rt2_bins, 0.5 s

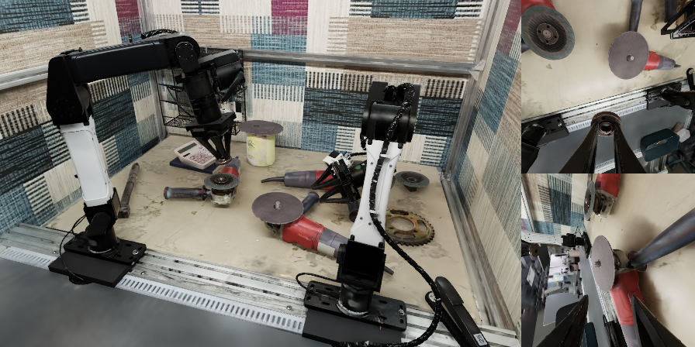R 257 -189 117, -28 85 -45, 34 -36 -87, 55. L 145 35 250, 6 -25 -97, -17 -96 23, 20. Camera -531 -268 600, 84 26 -48, 29 -96 -1

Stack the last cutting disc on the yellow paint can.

0 129 131 122 127 131 130 109 128 129 128 128 128 128 255
